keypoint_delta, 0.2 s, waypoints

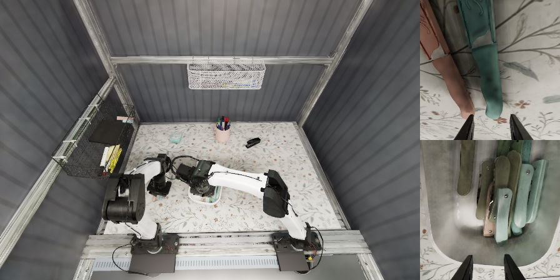R -33 772 328, 0 98 19, 99 2 -13, 30. L -257 850 340, -16 98 -15, 98 14 -14, 36. Camera 880, 0 77 64, 100 0 0

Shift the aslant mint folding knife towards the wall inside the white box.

R505499501511503495502500494 L501466502510501507501502507
